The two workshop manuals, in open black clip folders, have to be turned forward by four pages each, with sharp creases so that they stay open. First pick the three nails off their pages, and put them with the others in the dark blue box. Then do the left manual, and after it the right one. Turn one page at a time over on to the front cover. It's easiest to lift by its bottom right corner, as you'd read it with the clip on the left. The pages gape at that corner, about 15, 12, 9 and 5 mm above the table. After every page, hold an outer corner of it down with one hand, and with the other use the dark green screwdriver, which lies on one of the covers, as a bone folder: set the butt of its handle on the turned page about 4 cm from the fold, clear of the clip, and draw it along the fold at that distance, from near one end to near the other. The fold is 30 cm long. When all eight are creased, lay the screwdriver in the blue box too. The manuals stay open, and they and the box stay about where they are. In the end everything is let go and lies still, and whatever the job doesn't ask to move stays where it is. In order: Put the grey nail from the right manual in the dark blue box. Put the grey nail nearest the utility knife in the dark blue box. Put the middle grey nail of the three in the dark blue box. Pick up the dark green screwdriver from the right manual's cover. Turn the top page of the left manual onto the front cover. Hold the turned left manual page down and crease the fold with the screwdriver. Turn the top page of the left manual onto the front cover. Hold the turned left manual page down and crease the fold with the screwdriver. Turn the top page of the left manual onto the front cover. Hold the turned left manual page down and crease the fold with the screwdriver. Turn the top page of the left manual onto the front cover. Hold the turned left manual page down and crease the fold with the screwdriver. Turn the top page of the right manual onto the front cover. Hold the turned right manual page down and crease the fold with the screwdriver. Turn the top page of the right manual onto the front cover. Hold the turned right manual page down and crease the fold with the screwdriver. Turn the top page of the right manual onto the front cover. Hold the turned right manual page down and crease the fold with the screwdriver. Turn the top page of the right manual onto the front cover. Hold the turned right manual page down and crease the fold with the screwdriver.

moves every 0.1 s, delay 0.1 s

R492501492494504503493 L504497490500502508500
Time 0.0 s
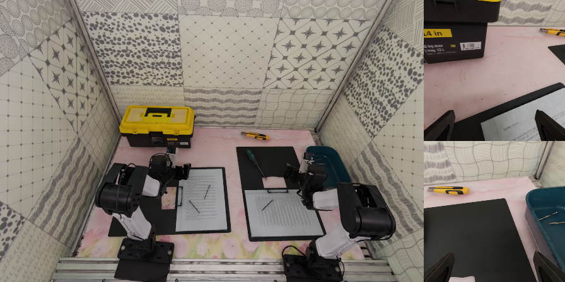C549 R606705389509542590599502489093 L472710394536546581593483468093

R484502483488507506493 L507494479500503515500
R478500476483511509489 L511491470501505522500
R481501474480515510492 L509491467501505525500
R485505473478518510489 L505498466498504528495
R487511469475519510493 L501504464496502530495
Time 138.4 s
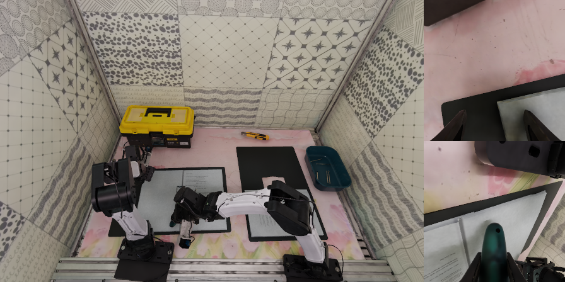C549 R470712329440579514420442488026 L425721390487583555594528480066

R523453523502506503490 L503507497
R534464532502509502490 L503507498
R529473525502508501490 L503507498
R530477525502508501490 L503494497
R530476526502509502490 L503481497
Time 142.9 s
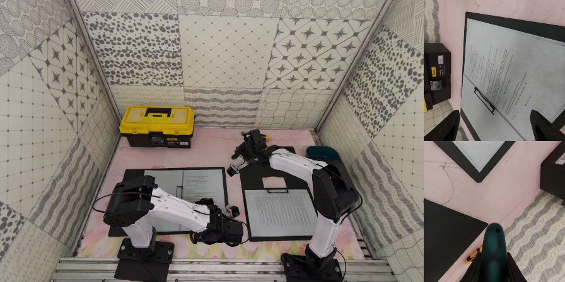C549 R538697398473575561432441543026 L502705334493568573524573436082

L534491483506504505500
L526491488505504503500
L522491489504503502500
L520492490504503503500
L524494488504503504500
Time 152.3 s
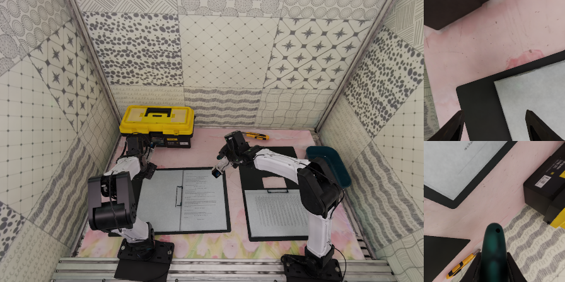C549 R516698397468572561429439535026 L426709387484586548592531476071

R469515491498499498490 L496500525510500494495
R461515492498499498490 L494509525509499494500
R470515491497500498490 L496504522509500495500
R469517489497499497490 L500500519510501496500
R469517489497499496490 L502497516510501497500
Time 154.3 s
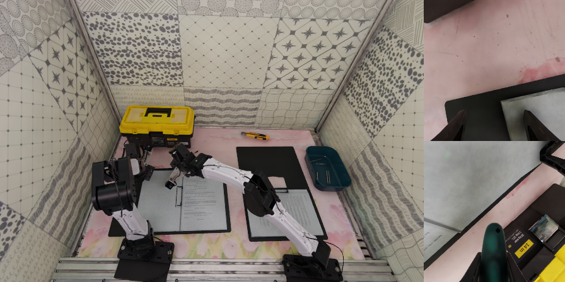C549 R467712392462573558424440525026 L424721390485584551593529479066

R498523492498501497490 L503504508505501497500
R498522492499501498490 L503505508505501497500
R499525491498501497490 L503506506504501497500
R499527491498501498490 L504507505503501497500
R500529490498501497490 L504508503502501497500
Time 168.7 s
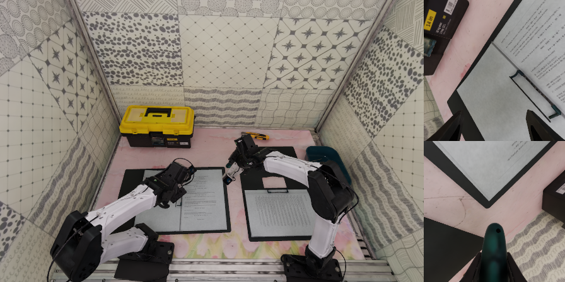C549 R532702391471580553426446541026 L468702360492576564558556441075

R525475533509509502490 L522491485506502502500
R514475524508506502490 L520490487507500502500
R503473515508502502490 L524486486508500502500
R499471513508501503490 L536485481508504503500
R498472512508501503490 L527485488507501499500
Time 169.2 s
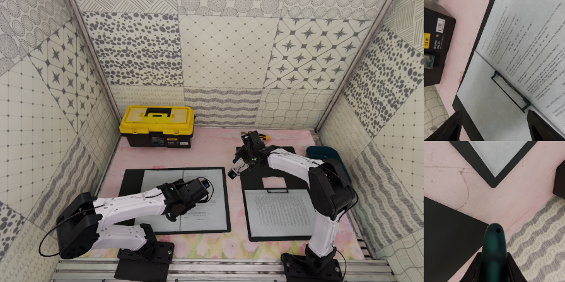C549 R539702396476580556429447546026 L480703350491573568542565437075

R498472512508501503490 L524485488507499499507
R498475510507500503490 L526486485507500500507
R500480507505500502490 L536487478507504502500
R500485503504500501490 L526489484505502499500
R500488501503500501490 L523489485505501500500
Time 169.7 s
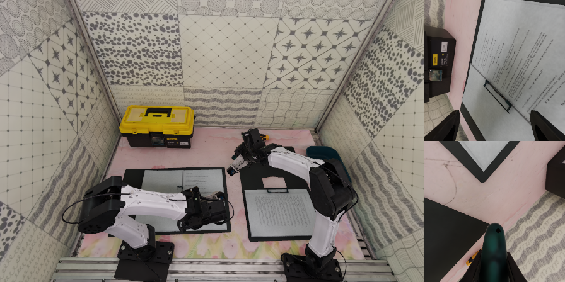C549 R538698399475577559431443544026 L492702342492568573531572437081

R501491500 L525490483505502501500
R501495500 L535492477505505504500
L526492483504503501500
R500503499 L524494485503501500500
R501503499 L525495483501501501500
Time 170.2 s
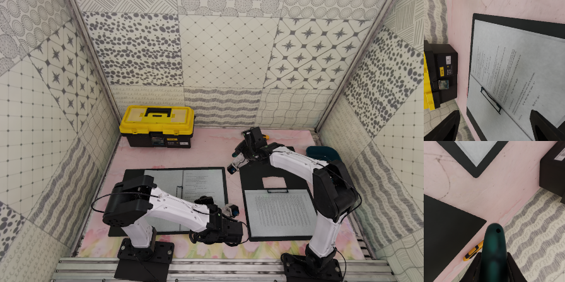C549 R538695399474575561431441543026 L502702336492564577522576439081

R500503499 L534498478500502502500
R500503499 L526498482
R501503499 L522499483499501501500
R501503499 L519499484499501502500
R500503499 L523501482498502503500
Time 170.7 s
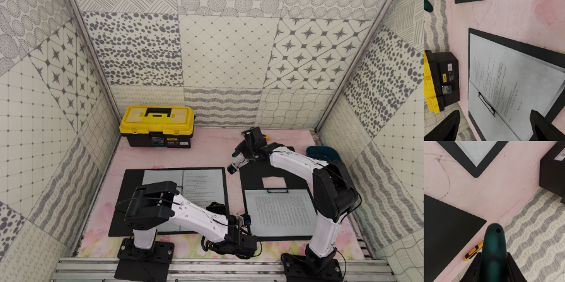C549 R538695399474575561431441543026 L513704329493562578515578439081

R500503499 L521502483498502502500
R501503499 L516501486497501502500
R501503499 L509499489497499501500
R500503499 L507501494497499500500
R500503499 L505502497497499500500
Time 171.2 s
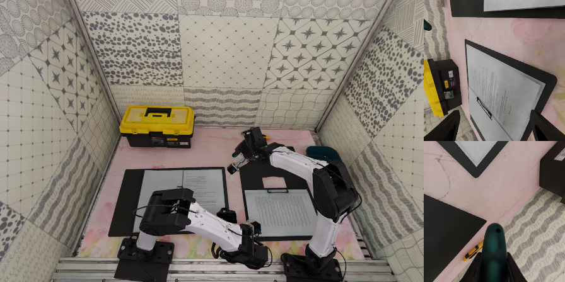C549 R538695399474575561431441543026 L520705325493562578510579439081

R500503499 L505504498497499500500
R501503500 L507505499497499499500
R500503499 L509505499497499498500
R500503499 L511505500497499498500
R500503499 L510504500497499498500
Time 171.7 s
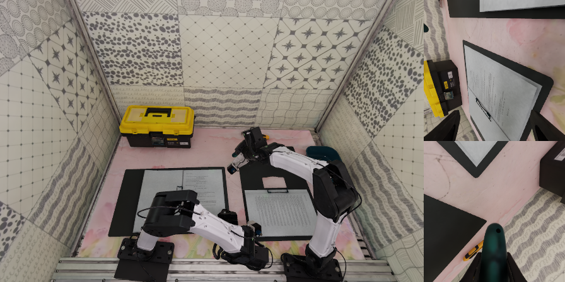C549 R538695399474575561431441543026 L521708325493562578509579439081

R501503500 L508502500497499498500
R501502500 L506500500497499498500
L505498499497499498500
L505498499497499498500
L505498499497499498500
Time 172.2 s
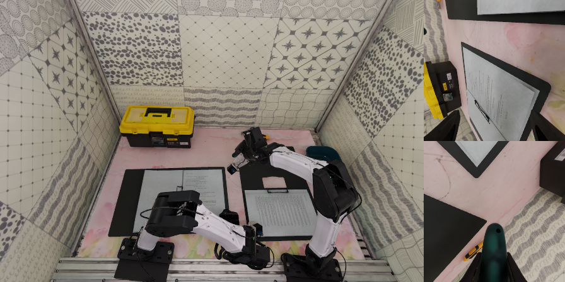C549 R538695399474575561431441543026 L522709326493562578509579439081

L505498499497498498500
L504498499498499498500
L502499499
hold
hold
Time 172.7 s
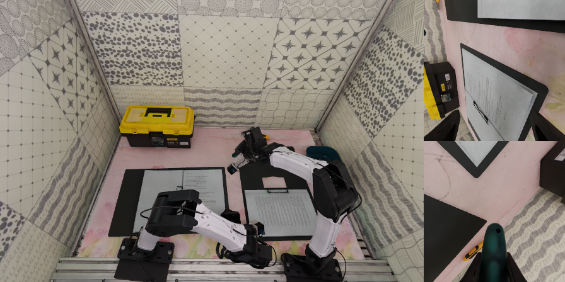C549 R538695399474575561431441543026 L523708325493563577511577437081

hold
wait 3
L499507502
L499513503
L498517504
L497515503
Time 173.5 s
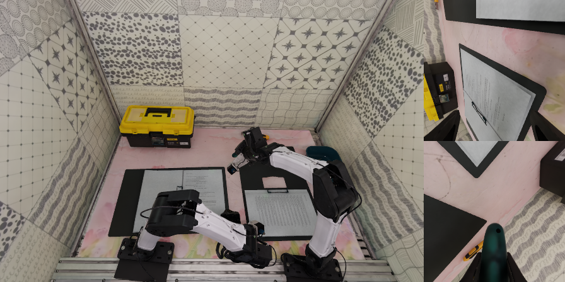C549 R538695399474575561431441543026 L523710326494564577511577437081

L498515503
L499513502
L499514503
L498514503
L498511503
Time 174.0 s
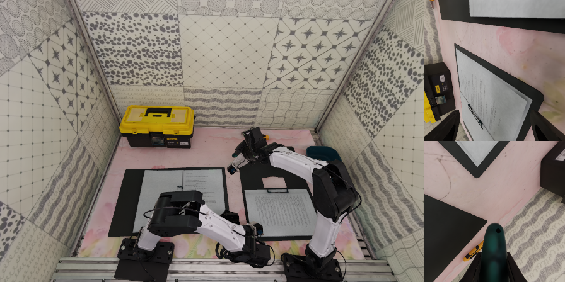C549 R538695399474575561431442543026 L523714326494564576511577437081

L498510505
L497509506
L497508506
L497506504
L498504502
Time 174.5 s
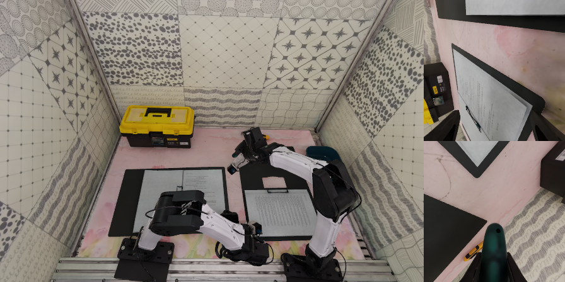C549 R538695399474575561431442543026 L523716328494564576512576436081

L498504502
L497504502
L497504502
L497503501
L499502501
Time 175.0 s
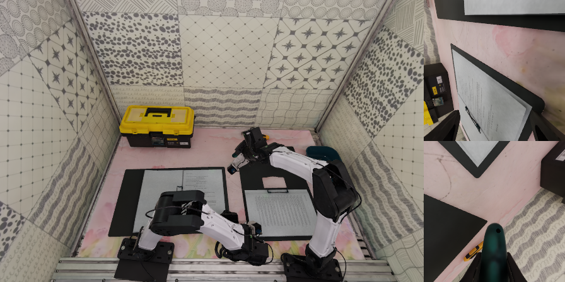C549 R538695399474575561431442543026 L522717328493564576511576436081

hold
hold
L500498501
hold
hold
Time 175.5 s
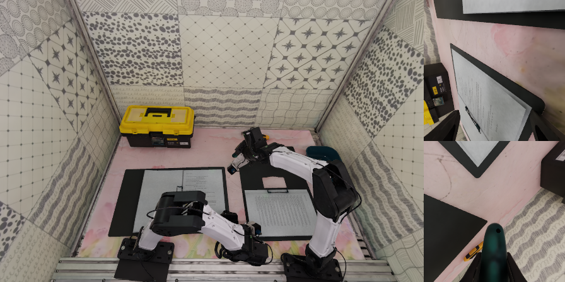C549 R538695399474575561431442543026 L522717328493564577510577437081

L500501501
L499504501
L499506502
L500508502
L501506501
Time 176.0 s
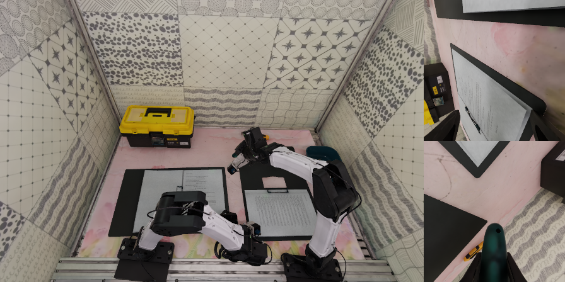C549 R538695399474575561431442543026 L522718328493564577510577437081

L502503500
L500503503
L499503505
L498503508
L497503510
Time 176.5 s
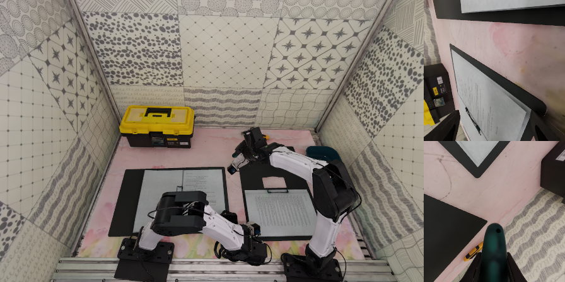C549 R538695399474575561431442543026 L522718328494563577509577437081

L495503512
L494503514500497499500
L494503512500497500500
L495503509
L495503506500498501483
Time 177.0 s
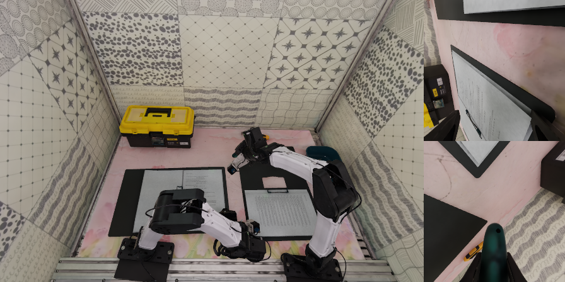C549 R538695399474575561431442543026 L522718331494563577510577437081

L495503506500498501483
L496502504500499501491
hold
hold
hold
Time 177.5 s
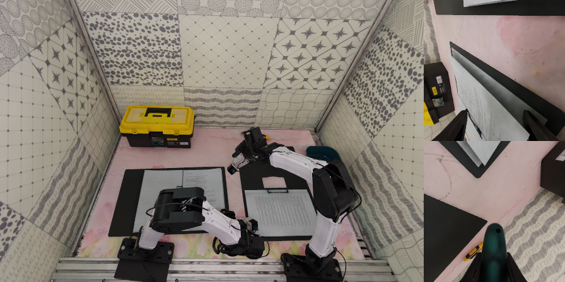C549 R538695399474575561431442543026 L520719332492563577511577438065

L499492501
L498484502
L498484502
L498485501
L499486501
L500488501
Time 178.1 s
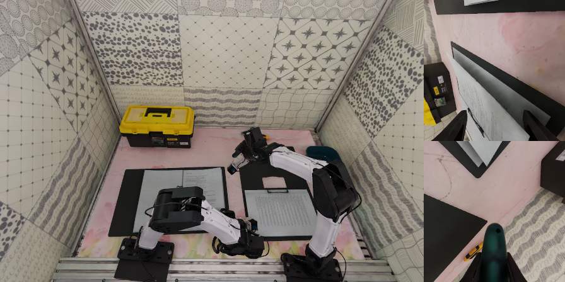C549 R538695399474575561431442543026 L520718333492563577509578437065

L501488501
L501488501
L501490501
L501493501
L502497500
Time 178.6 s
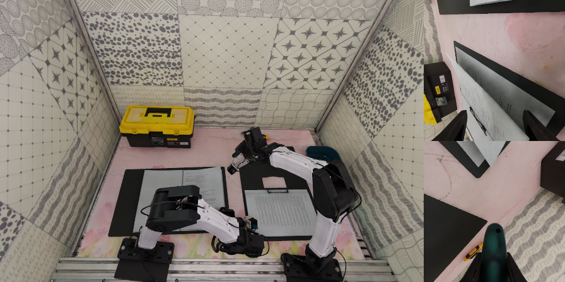C549 R538695399474575561431442543026 L519715333492563577510577437065

L502499500
L502499500
hold
hold
hold
